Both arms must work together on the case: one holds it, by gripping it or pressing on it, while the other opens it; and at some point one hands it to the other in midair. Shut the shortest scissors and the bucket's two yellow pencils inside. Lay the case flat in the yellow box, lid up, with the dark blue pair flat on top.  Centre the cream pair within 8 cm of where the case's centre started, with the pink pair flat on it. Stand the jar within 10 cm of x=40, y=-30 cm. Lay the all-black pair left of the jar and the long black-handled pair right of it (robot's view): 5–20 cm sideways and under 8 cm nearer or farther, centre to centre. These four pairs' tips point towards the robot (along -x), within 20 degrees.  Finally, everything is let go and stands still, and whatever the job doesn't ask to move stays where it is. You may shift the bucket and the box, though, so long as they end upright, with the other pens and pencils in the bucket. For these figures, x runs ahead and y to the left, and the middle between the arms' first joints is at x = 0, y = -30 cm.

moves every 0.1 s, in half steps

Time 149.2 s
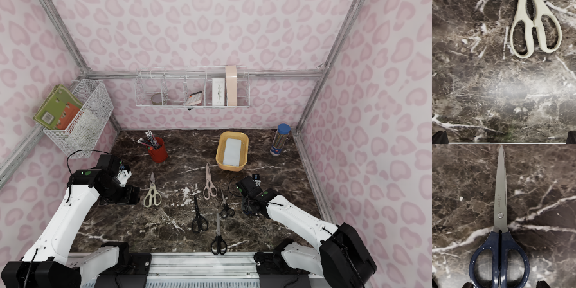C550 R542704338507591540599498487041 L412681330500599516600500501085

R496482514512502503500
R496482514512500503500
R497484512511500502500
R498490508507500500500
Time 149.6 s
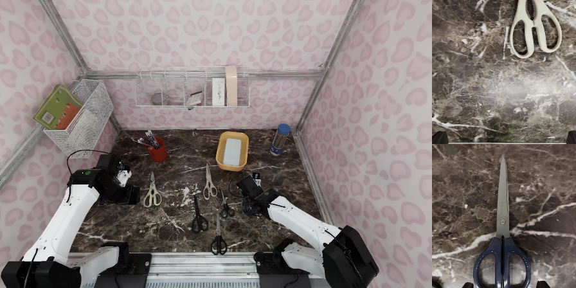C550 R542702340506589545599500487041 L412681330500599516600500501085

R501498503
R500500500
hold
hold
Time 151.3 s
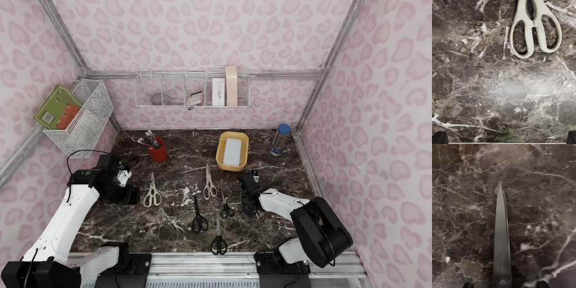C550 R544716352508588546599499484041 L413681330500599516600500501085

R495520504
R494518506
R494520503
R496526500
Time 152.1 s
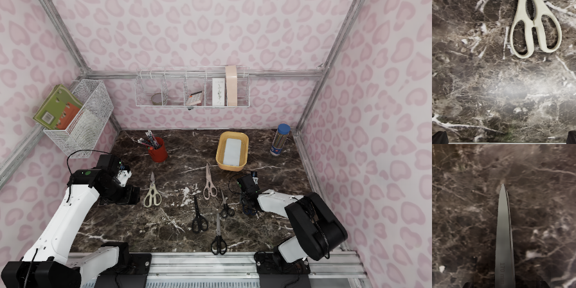C550 R543719352508588547599499484041 L413681330500599516600500501085

R497508498
R497510498
R497510498
R498508499496498500460
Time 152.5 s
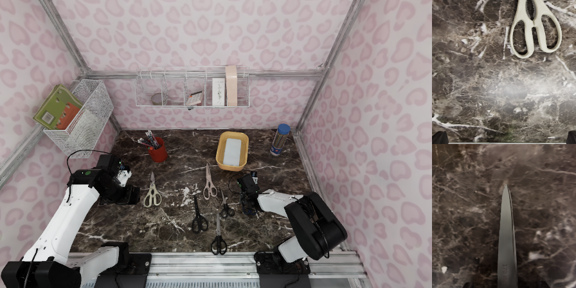C550 R543720353507588547599500485030 L413681330500599516600500501085

R499508497496498500460
R503508495497498498482
R503508495496500500486
R503508495496500500486
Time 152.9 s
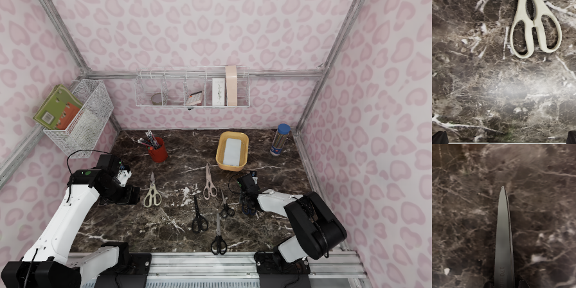C550 R543720353506588547599501486014 L413681330500599516600500501085

R503508495496500500486
R504508493
R502508492
R502508492
R502508492
R502508492
R502508492
R504508493
R502508492
R502484492
R502462492
R502448492
R501434498
R499426506
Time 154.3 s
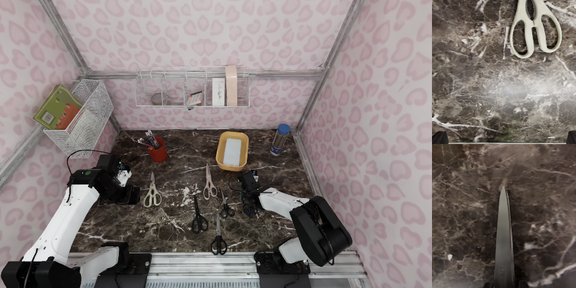C550 R543716351507590544599499486014 L413681330500599516600500501085

R499426506
R494416527519502504490
R488408544532502509490
R483398569544502512490
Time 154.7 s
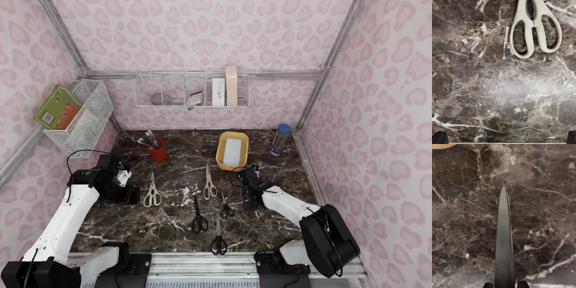C550 R542706354504587549599503486014 L413681330500599516600500501085

R478390591552504514490
R475394608550504513490
R471402615546504513490
R471416615538504510490
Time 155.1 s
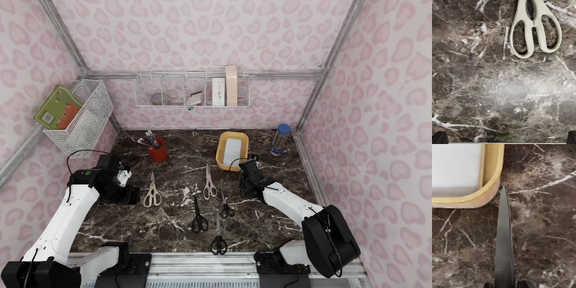C550 R539697366500578562599510487014 L413681330500599516600500501085

R472432613530504508490
R473438611525504505490
R471438610522504506490
R469442609520502505490
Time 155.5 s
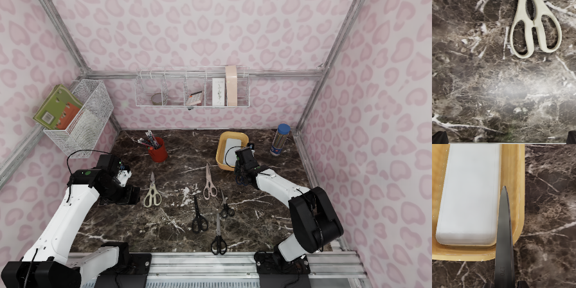C550 R535694379500575566598512486014 L413681330500599516600500501085

R470448608516502505490
R471454606512502503490
R472462601506502501490
R471472594498502499490
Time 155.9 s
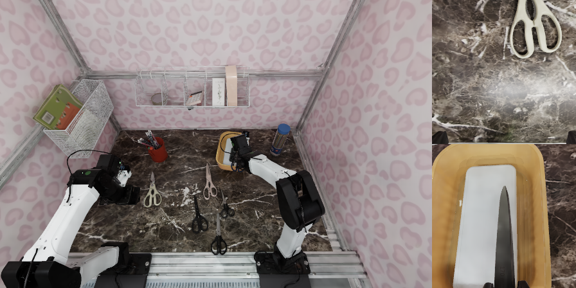C550 R530691398501573568598513485014 L413681330500599516600500501085

R474482589492502498490
R476500581478502494490
R481516572468502491490
R489514542473502491490
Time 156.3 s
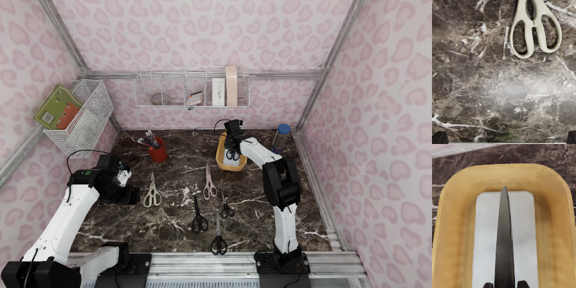C550 R526691412503578563598510484014 L413681330500599516600500501085

R496534523467500490490
R497546512463500488490
R495534516473500491490
R502540501481500493490
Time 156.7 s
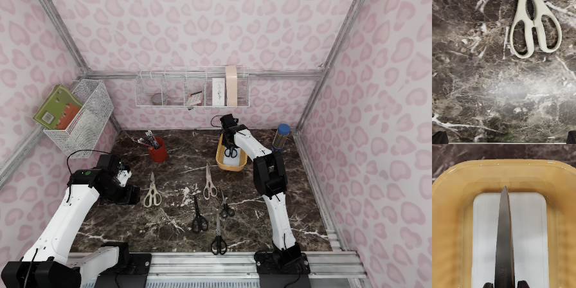C550 R524698419506586551598503482014 L413681330500599516600500501085

R505538487484500495490
R502522497492502498490
R501522503
R499518506
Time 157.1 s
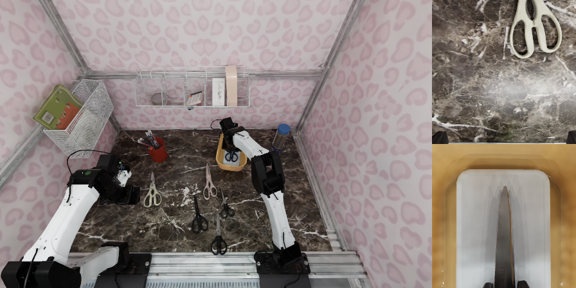C550 R525706417509590543598499482014 L413681330500599516600500501085

R498512508
R498512508
R499512506
R499514506
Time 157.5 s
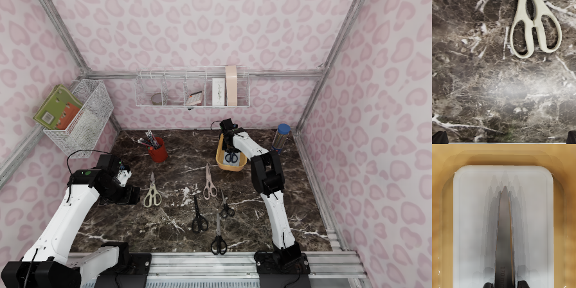C550 R525708417509590543598499483014 L413681330500599516600500501085

R498514508
R498516508
R498518508
R498514508
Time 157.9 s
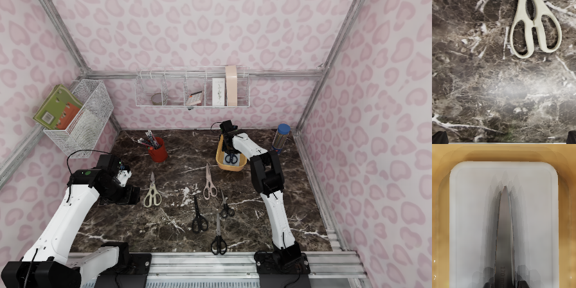C550 R525711417509590543598499483014 L413681330500599516600500501085

R499506506
R499502506
R499500506
R500500504
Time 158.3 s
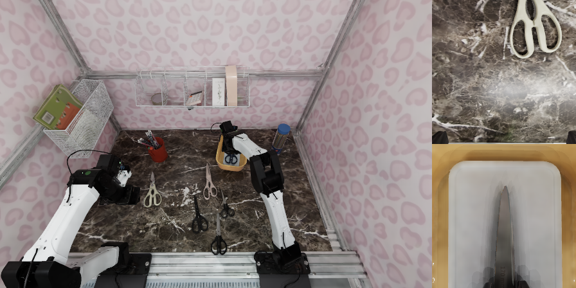C550 R525711417508590544598499483014 L413681330500599516600500501085

R500498504503500502540
R500500504503500499540
R501498503502500501532
R498498499500500500505
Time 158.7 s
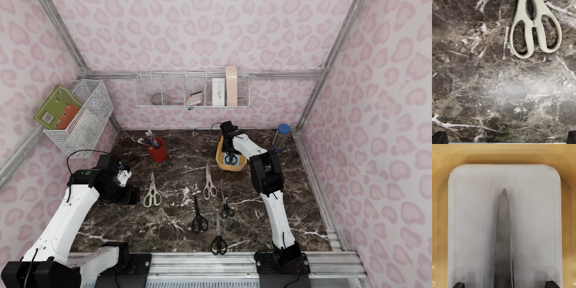C550 R525711418508589545598500482054 L413681330500599516600500501085

hold
hold
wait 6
R502478504 L504514521497498498500
R503458506 L508526542494494499500
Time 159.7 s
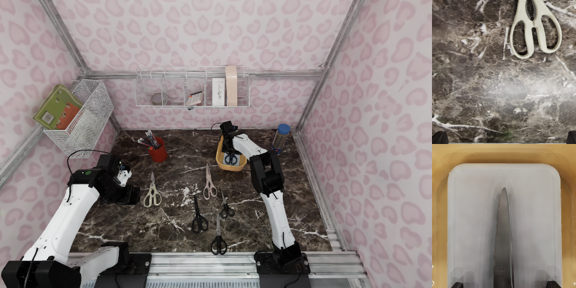C550 R525711417508589544598499482056 L413682331500599515600500501085

R503436511 L513540565490488497490
R501420514 L516546581492484498490
R504432509 L512536579497484498494
R506450501 L514536580498482499491
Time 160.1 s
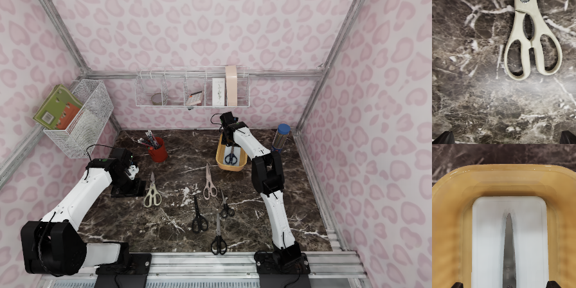C550 R524697421507587549598502482056 L415690341500600508600499506074

R510470494490500497500 L513536581497480498491
R509484492489500496500 L513536574497482498495
R508496491490500497500 L510538570494482499491
R506504490493498496500 L511536562494484499491
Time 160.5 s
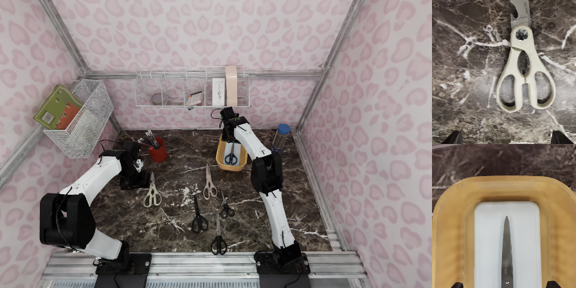C550 R525693421508588547598501481056 L417695352500600505599499513061

R505508491495498497500 L511532557494486499495
R504508493 L511530545494486499500
R503506495 L507522527496490500500
R503506495 L506520522496490500494
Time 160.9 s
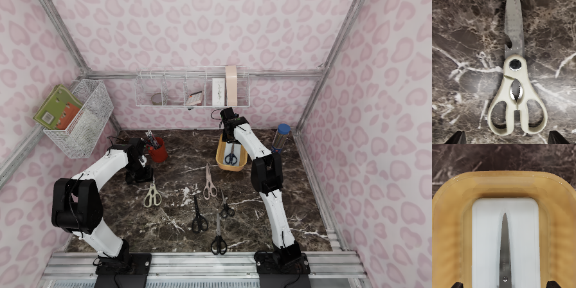C550 R525694421508588546598501482056 L418699359500600503598499517059

R502502497 L505518519494492499494
L505520519493492500500
L504522516493492500500
L505520512493494500500
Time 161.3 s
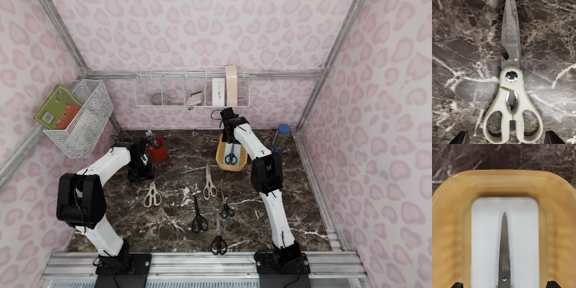C550 R525694421508589546598500482056 L419700362500600502598499520053

L504520514493494500500
L503520515493494500500
L503518511493494500500
L502516504494496499500
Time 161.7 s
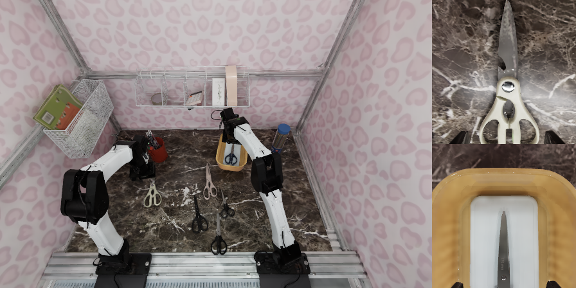C550 R525694420508589545598500482056 L419702365500600502598499522053

L503512499494496499500
L501510498496496500500
L501510498496496500500
L501512498496498500500
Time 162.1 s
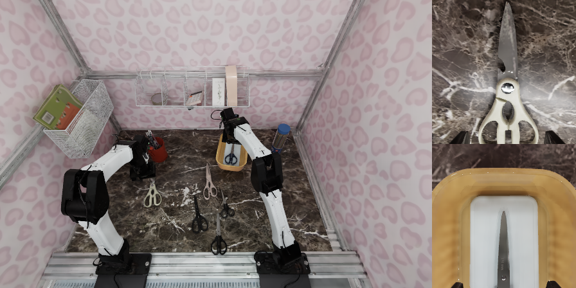C550 R525694420508589545598500482056 L419702365500600502597499522053

L501510498
L501508498
hold
hold
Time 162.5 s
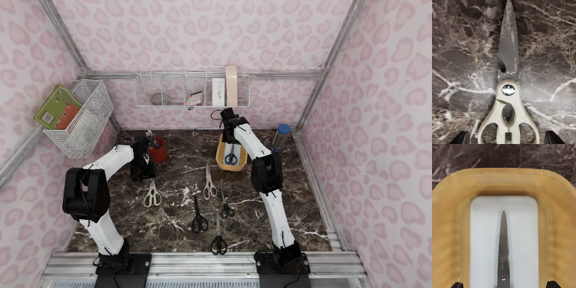C550 R525694420508589545598500482056 L419703365500600500597500523053

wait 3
L500520500
L502540501
L503560499
L503570495
L501564494
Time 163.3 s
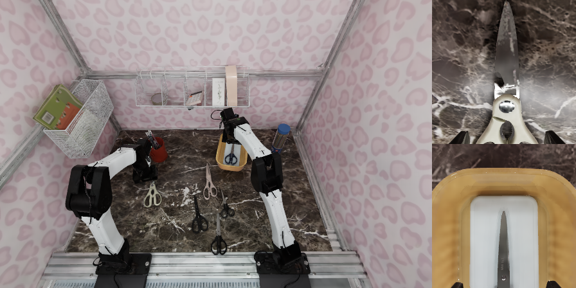C550 R525694420508589545598500482056 L420709366500600500597500523053

L501552498
L500542500
L499536497
L500534493
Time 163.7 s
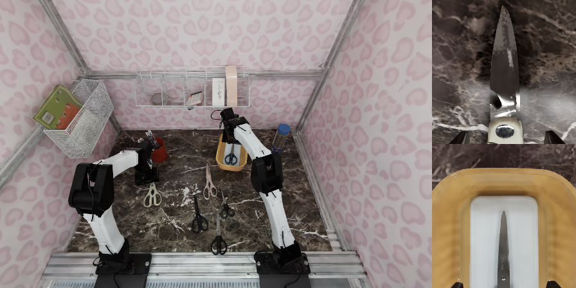C550 R525694420508589545598500482056 L420716367500600501597500523053

L499528490
L499526490
L499526490
L498530487
